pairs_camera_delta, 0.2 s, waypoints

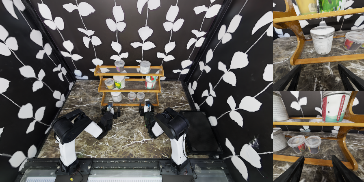R 65 100 835, -13 -70 70, 99 -7 11, 70. L -190 129 845, 1 -59 81, 99 9 6, 93. Camera 797, 1 -64 -77

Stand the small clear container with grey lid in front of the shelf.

R: position x=-13 y=+15 z=+18 rotation rx=-1.9 ry=+1.4 rz=-1.2 grip=+1 | L: position x=+15 y=-23 z=-11 rotation rx=+7.1 ry=+2.8 rz=-4.6 grip=+1
